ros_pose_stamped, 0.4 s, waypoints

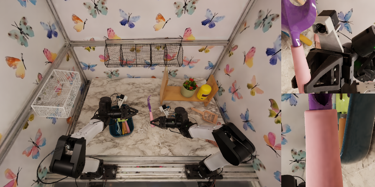R 253 -20 134, 15 95 -27, 22 -30 -93, 24. L 283 94 211, 16 -97 -18, -29 -23 93, 59. Camera -108 55 894, 62 0 -79, 0 -100 -1
right_pose: {position: {x: 0.2526, y: -0.0198, z: 0.1343}, orientation: {x: -0.796, y: -0.044, z: -0.129, w: 0.590}}
right_gripper: {position: 0.0235}
left_pose: {position: {x: 0.2827, y: 0.0938, z: 0.2113}, orientation: {x: 0.767, y: -0.061, z: 0.155, w: 0.619}}
left_gripper: {position: 0.0594}

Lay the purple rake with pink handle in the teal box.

right_pose: {position: {x: 0.2587, y: 0.0062, z: 0.1763}, orientation: {x: -0.721, y: -0.055, z: -0.145, w: 0.675}}
right_gripper: {position: 0.0000}
left_pose: {position: {x: 0.2820, y: 0.0940, z: 0.2109}, orientation: {x: 0.768, y: -0.061, z: 0.158, w: 0.618}}
left_gripper: {position: 0.0605}
